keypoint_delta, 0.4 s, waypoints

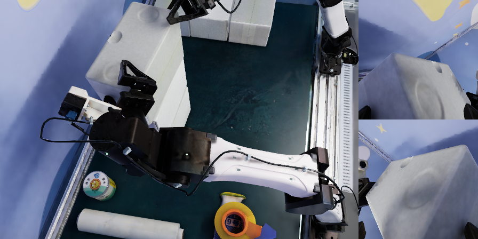R -64 447 469, -84 22 -50, -24 68 69, 95. L -167 447 300, -36 13 93, 57 -75 32, 95. Camera 896, -9 90 43, 100 10 0

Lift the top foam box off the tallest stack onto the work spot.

R504499481525486480501494475 L514493513530491500519500516
